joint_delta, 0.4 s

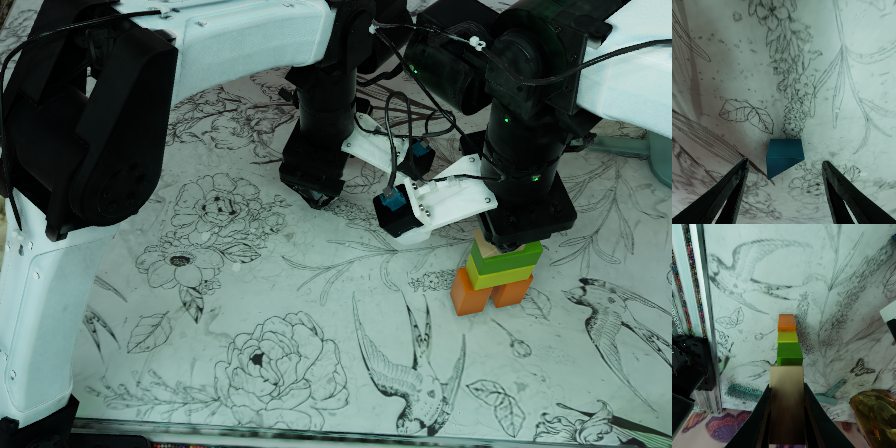R joints 46 92 81 -81 5 -59, 201 -121 156, 3 -8 -100, 97 26 1, 29. L joints -38 126 101 -65 0 69, 333 47 47, 1 0 -100, -96 28 -1, 75. Camera -133 16 689, 53 3 -85, 5 -100 0

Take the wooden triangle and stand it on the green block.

R493510479532489493489 L505517473540504510490
